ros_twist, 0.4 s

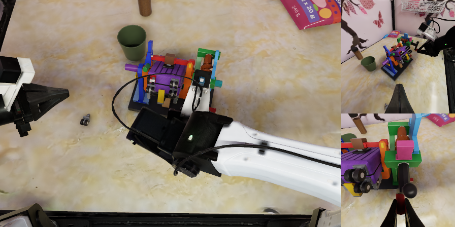R 252 -36 142, 71 -14 -69, -20 -98 -1, 14. L 250 230 233, 44 -84 -30, -89 -47 0, 0. Camera -2 12 712, 41 1 -91, 1 -100 -1

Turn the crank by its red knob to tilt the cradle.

right_twist: {linear: {x: -0.003, y: -0.020, z: 0.007}, angular: {x: -0.01, y: 0.01, z: 0.00}}
right_gripper: {position: 0.011}
left_twist: {linear: {x: 0.000, y: 0.000, z: 0.000}, angular: {x: 0.00, y: 0.00, z: 0.00}}
left_gripper: {position: 0.000}
